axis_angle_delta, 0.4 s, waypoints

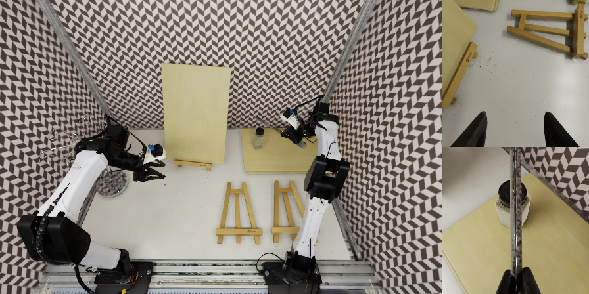R 537 -343 181, 46 58 -68, 78 -63 -1, 9. L 291 168 254, 12 -74 -66, -99 -17 0, 45. Camera -110 -59 881, 63 1 -78, 0 -100 -1

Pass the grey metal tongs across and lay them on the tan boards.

right position: 4.9 -7.6 -9.7; rotation: -0.49 0.20 -0.85 12.7; gripper: 0.0
left position: 0.0 0.0 0.0; gripper: 4.5
